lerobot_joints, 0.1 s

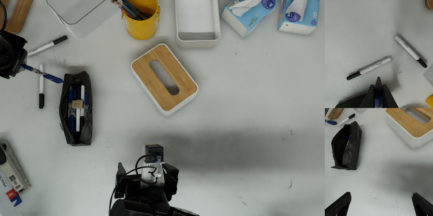R joints 75 93 59 -24 35 66, 189 42 125, 68 28 -68, 11 -95 -28, 88. L joints 8 128 116 -74 3 -60, 448 355 100, 8 -4 -100, 92 -38 9, 10. Camera 153 6 868, 23 -2 -97, 0 -100 2
{"right_j1.pos": 75.3, "right_j2.pos": 92.6, "right_j3.pos": 58.9, "right_j4.pos": -24.1, "right_j5.pos": 35.5, "right_j6.pos": 65.5, "right_grip.pos": 99, "left_j1.pos": 7.7, "left_j2.pos": 128.2, "left_j3.pos": 116.3, "left_j4.pos": -73.9, "left_j5.pos": 2.9, "left_j6.pos": -60.3, "left_grip.pos": 11}

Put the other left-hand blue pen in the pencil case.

{"right_j1.pos": 75.3, "right_j2.pos": 92.6, "right_j3.pos": 58.9, "right_j4.pos": -24.1, "right_j5.pos": 35.5, "right_j6.pos": 65.5, "right_grip.pos": 100, "left_j1.pos": 6.3, "left_j2.pos": 122.5, "left_j3.pos": 111.1, "left_j4.pos": -71.8, "left_j5.pos": 9.6, "left_j6.pos": -48.3, "left_grip.pos": 6}
